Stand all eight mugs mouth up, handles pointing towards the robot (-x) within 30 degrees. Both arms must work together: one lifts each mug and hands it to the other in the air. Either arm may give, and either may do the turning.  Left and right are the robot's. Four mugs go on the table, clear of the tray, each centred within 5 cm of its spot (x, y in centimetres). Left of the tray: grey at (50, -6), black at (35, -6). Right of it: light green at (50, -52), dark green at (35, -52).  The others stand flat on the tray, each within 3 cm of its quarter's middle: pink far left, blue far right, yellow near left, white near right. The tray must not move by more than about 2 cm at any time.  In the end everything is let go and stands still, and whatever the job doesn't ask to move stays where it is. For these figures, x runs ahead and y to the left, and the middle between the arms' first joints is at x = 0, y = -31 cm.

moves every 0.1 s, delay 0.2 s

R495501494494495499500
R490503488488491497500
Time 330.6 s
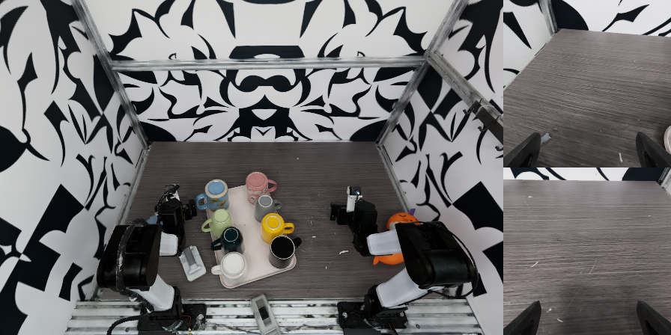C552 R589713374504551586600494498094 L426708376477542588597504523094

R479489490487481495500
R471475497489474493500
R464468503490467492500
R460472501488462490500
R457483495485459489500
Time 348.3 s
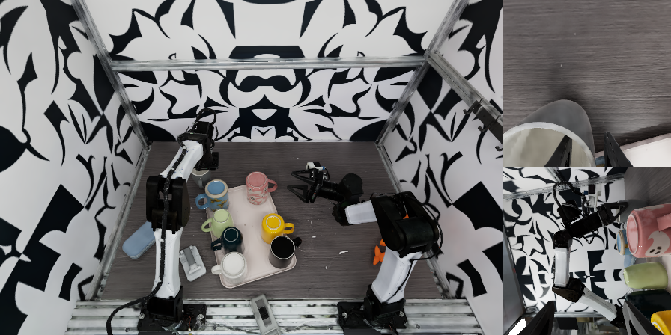C552 R531674374404492526490599492068 L455703411501595531600500499033

L504465476493514504500
L509448470495523505500
L510449457494533506500
L512458447492540507500
L507481438488545508500
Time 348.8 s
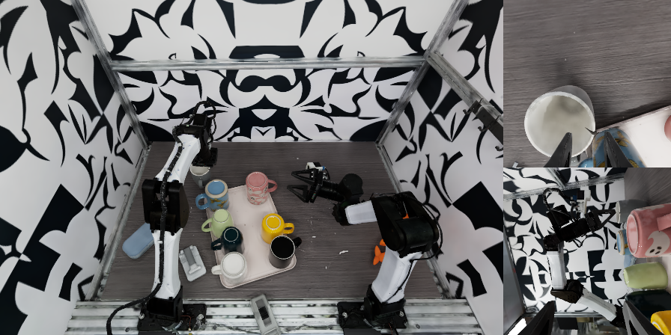C552 R531674374404492526490599492068 L455686405501595531599504485033

L501501434485547508500
L495520431482547509500
L492527433483547508500
L494531434485547507522
L494533436487546506522
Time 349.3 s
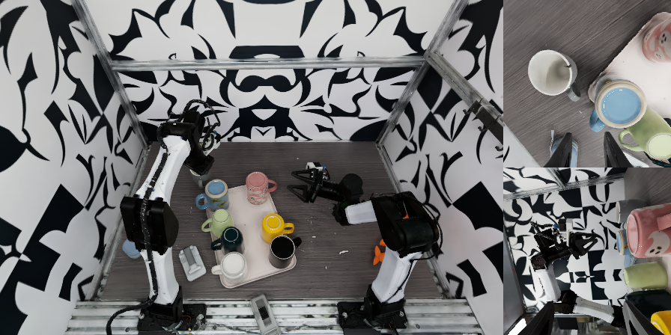C552 R531674374404492526490599492068 L455676381506598521577509436033

L501537439489544504511
L507541443490542502500
L511541454490534501500
L514538464491528500500
L513528480492519499500
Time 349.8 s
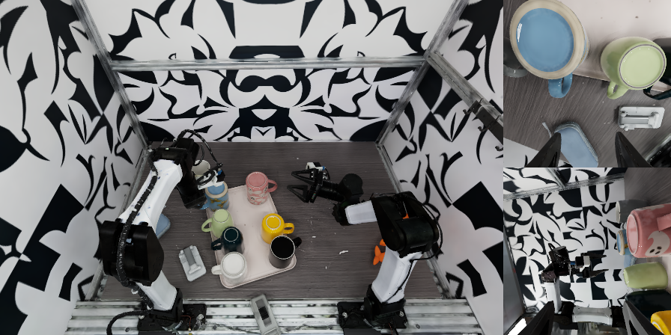C552 R531674374404492526490599492068 L452685355506600507537504407054

L509521489493512499500
L507515494494506499500
L506515494493504499500
L505515492493503499500
L505515491492503499500
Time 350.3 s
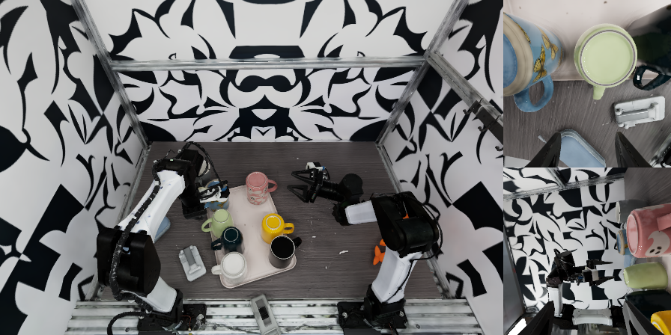C552 R531674374404492526490599492068 L454688352507600507524505403054

L504515492493503499500
L503512495494502500500
L501510496495501500500
L500506497496500500500
L500502497
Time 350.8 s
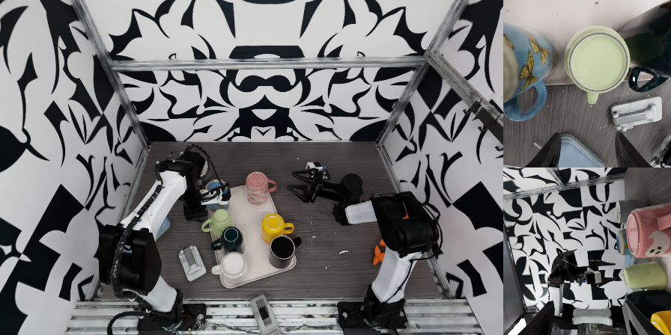C552 R531674374404492526490599492068 L456691351508600502522500402055

hold
hold
hold
L501508504502502500500
L504517509505505500500
L505528507504507500500
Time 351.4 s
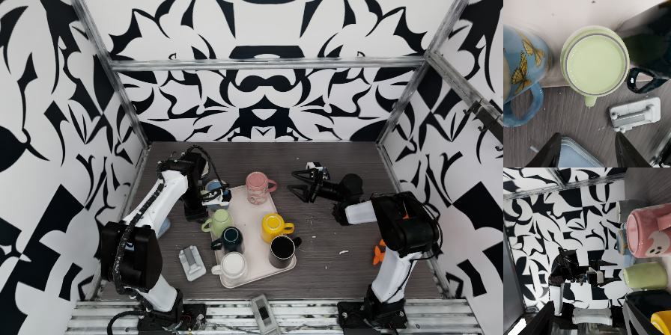C552 R531674374404492526490599492068 L456692350508600500521498402055

L507534507504507500500
L505533506503505500500
L504530505503503500500
L503519506503502500492
L503511507503501500492
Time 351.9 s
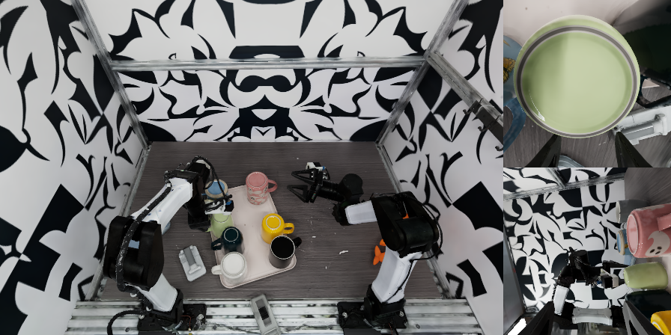C552 R531674374404492526490599492068 L457705348507600497515496401055

L502503508504501500460
L501500506503500500460
L500499504502500500470
L500499503502500500487
L502494502501500500488
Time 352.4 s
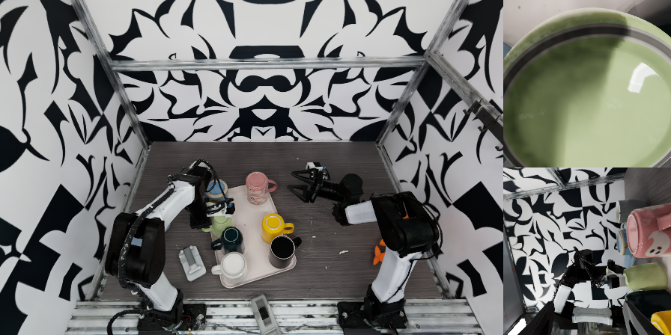C552 R531674374404492526490599492068 L457708349508600499514498401013

L503490501499499501488
L510480508501498499490
L517470515503497497490
L528457519509494492490
L537449521513491487490
L547440517516488480490
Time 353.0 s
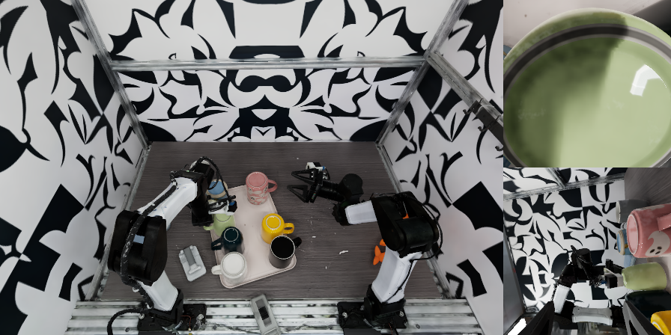C552 R531674374404492526490599492068 L461703352507600499514498401012

L554428513520486475490
L559415509522485468490
L563407508523485462490
L564405506520485456490
L564404505517486452490
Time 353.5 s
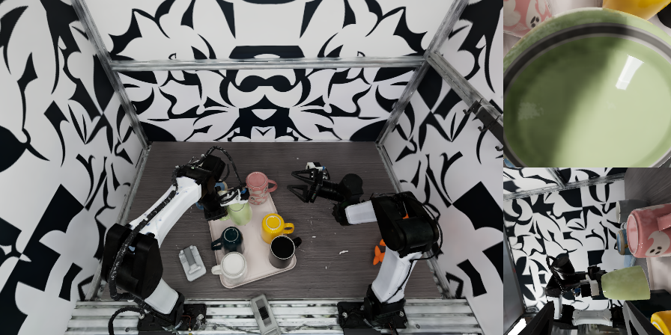C552 R531674374404492526490599492068 L477687351527595514527506404012

L560409505512488449490
L556414505508490447490
L547432511501491447490
L540445516497493448490
L530458526494494450490
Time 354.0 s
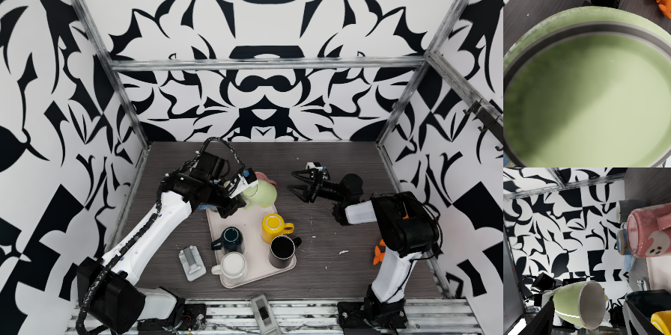C552 R531674374404492526490599492068 L495668349564573525545492411012

L521464533493495451490
L518465536494498453490
L518467535496501456490
L521464529499504459490
L523460524503505462490
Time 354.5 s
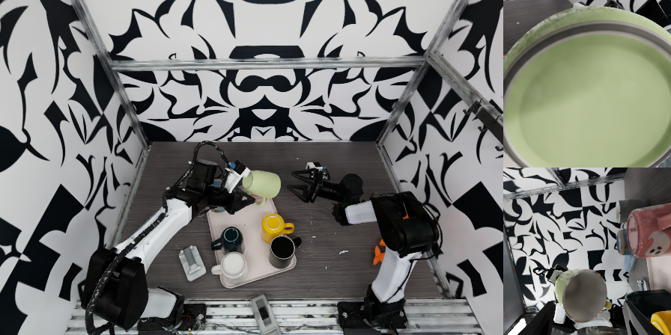C552 R531674374404492526490599492068 L501675356587545520545445429012

L522460518506506466490
L520463515507505470490
L516466510508505476490
L512468507509504481490
L509461503514504485490
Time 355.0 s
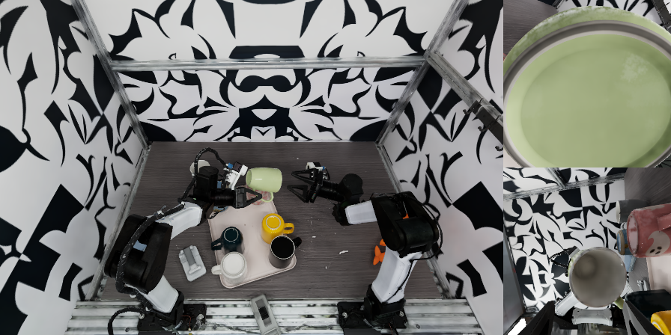C552 R531674374404492526490599492068 L507681363596523516529422444012

L507457501518504488490
L505458501519503490490
L503461501519503492490
L503465501518502493490
L502467501517502494490
